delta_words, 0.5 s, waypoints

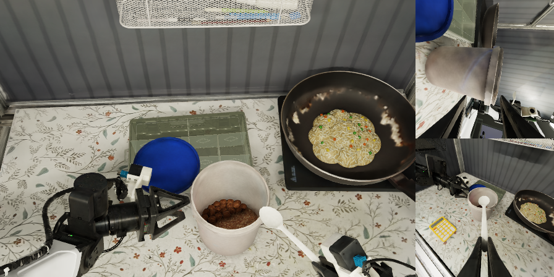R 165 636 198, -49 47 73, 80 -8 59, 10. L -65 767 354, 94 22 27, 20 -97 11, 56. Camera 921, -1 83 56, 100 1 0

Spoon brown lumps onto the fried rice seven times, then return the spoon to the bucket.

R right 0 tipaway 0 close 10 L right 16 up 10 away 3 tipaway 1 cw 2 tipright 1
